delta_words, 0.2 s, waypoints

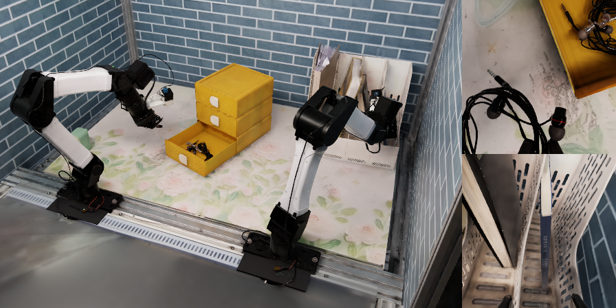R 472 764 1172, 36 42 83, 93 -26 -27, 43. L -266 786 1219, 26 89 39, 47 23 -85, 11. Camera 919, 0 60 80, 100 0 0

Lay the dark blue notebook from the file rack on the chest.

R right 15 up 4 away 29 tipaway 2 cw 1 tipright 2 open 1 L right 22 up 3 near 24 tipnear 3 cw 4 tipleft 6 close 11
